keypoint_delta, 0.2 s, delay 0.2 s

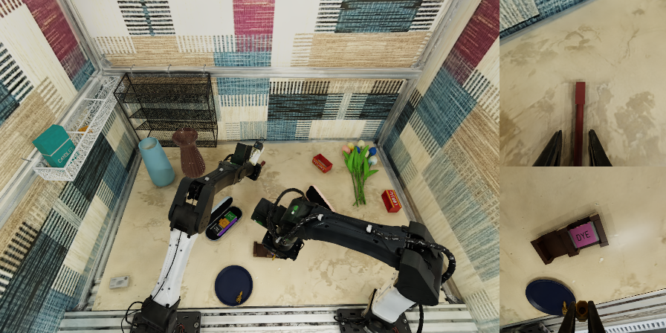R 77 762 286, -11 99 5, 88 12 -46, 12. L 19 847 684, 39 69 60, 83 2 -56, 25. Camera 875, -1 77 63, 100 1 0

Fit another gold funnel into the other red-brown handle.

R500500500511501494489499506 L505509506504499496497499502
